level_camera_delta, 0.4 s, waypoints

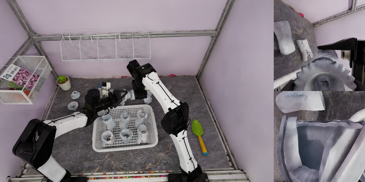R 3 680 543, -8 96 25, 20 27 -94, 60. L -81 657 513, 80 18 57, 34 -92 -19, 69. Camera 876, -1 77 64, 100 1 0

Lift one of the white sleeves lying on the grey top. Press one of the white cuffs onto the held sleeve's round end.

R500500500500500500459 L507502502500500500458
